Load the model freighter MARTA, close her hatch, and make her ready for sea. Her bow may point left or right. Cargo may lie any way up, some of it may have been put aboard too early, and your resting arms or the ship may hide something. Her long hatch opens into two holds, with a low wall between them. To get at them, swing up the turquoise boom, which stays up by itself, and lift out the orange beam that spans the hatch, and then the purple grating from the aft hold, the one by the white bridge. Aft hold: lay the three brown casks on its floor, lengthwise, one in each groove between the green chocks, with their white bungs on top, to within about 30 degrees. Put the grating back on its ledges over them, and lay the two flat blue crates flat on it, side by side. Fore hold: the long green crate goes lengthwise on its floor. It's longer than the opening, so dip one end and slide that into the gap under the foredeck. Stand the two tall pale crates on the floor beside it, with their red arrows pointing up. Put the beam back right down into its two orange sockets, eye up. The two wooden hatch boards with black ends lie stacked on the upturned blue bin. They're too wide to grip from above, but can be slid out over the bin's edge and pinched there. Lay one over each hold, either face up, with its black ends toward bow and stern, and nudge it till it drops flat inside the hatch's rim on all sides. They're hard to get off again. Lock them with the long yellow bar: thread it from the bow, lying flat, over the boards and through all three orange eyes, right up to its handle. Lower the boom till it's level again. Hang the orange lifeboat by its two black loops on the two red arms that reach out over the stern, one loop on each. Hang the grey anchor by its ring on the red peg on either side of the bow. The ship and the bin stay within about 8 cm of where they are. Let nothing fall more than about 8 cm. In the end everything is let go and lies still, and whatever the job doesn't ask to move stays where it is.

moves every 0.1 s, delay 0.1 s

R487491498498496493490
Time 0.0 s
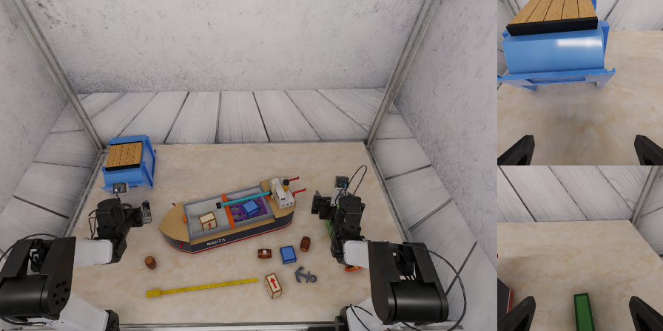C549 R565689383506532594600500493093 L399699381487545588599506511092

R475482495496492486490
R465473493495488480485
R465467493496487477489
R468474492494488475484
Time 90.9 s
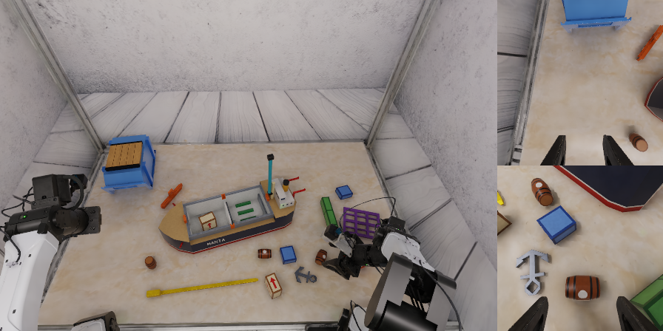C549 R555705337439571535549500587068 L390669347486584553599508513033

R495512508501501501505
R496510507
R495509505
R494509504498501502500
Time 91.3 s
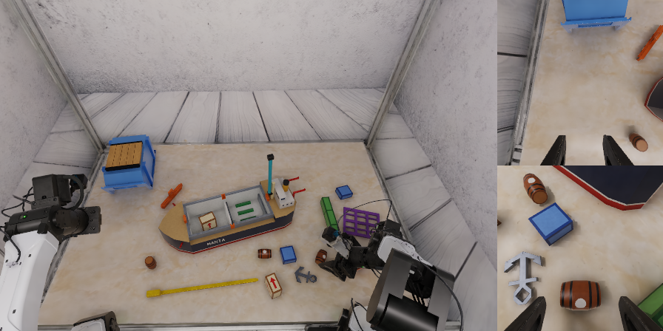C549 R554708339439571537550498587073 L390669347486584553599508513033

R494509503498500502500
R495509502
R495508502
R496505502
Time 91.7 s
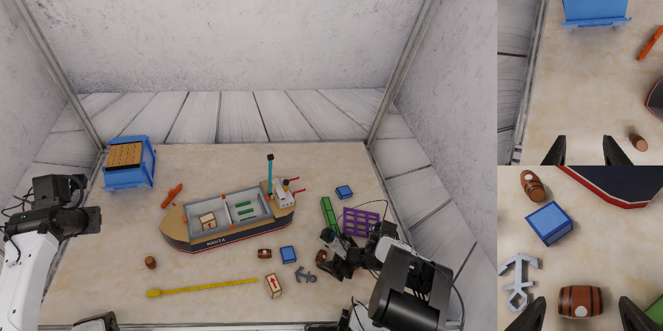C549 R553711339439570536550499587073 L390669347486584553599508513033

R497503502
R498502501
R497502501
R497502500497501501500
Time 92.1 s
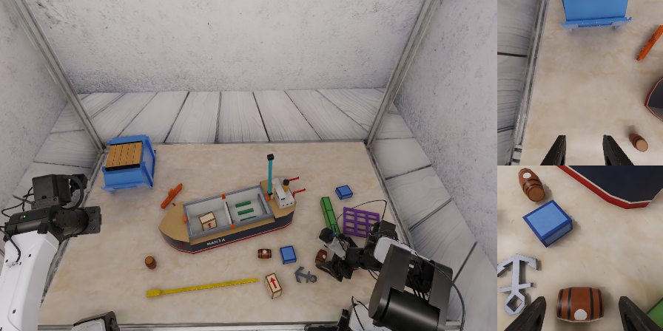C549 R553711339439570536550498587073 L390669347486584553599508513033

R498502500
hold
hold
hold
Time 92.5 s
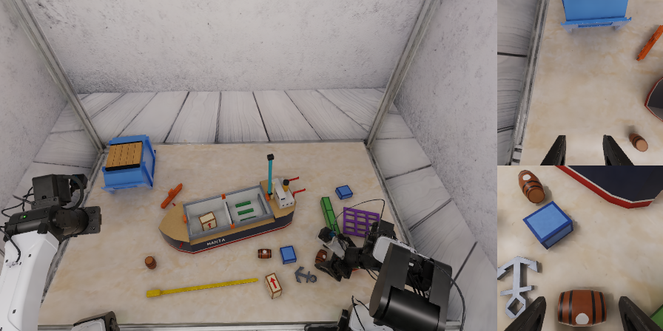C549 R552711339438570535550501586073 L390669347486584553599508513033

hold
hold
R500500500500499500460
R500500500500499500460
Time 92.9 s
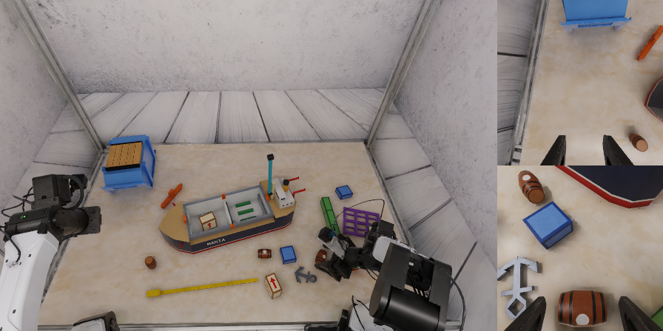C549 R552711339438570535551501586055 L390669347486584553599508513033

R501500500500499500477
R501500500501500499491
R501500500500500499491
R501500500500500499491
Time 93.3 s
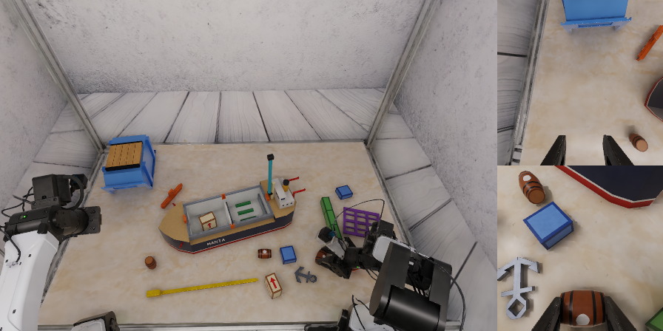C549 R552711339438570535550502586041 L390669347486584553599508513033

R501495500
R500490499
R501483500
R501475501
R501478501
R500484499
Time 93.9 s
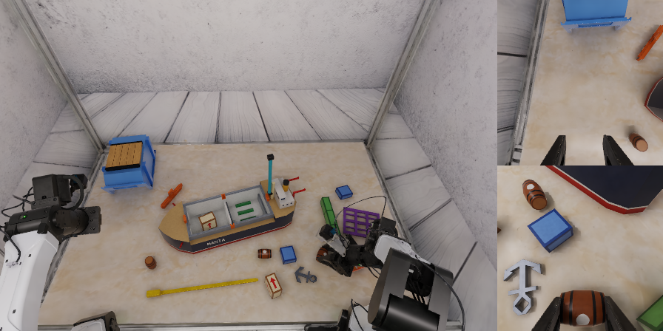C549 R553706340439570536550500586041 L390669347486584553599508513033

R499492497
R499495498
R500496500
R501496501
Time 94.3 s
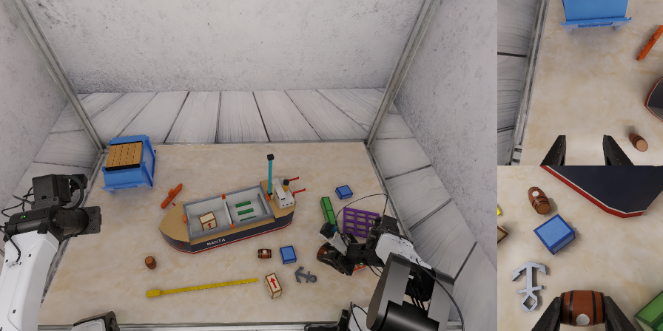C549 R552705339438570534550502586041 L390669347486584553599508513033

R501496502
R501495502
R501496502
R501497501
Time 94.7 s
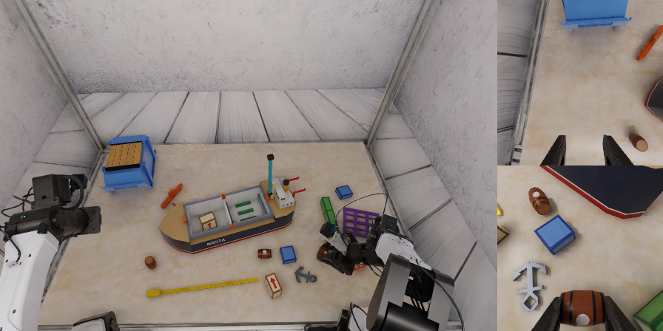C549 R552704339438570535550501587041 L390669347486584553599508513033

hold
hold
hold
hold
